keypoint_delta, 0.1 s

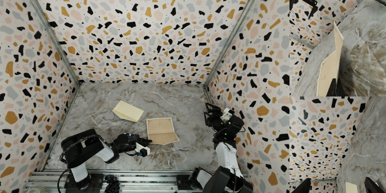R 375 644 425, -21 18 96, 20 97 -14, 79. L 43 778 278, 95 18 26, 5 71 -70, 1. Camera 871, 1 78 63, 100 -1 0

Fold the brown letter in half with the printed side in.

R500500500499496501501504499 L510478519498506502496519500
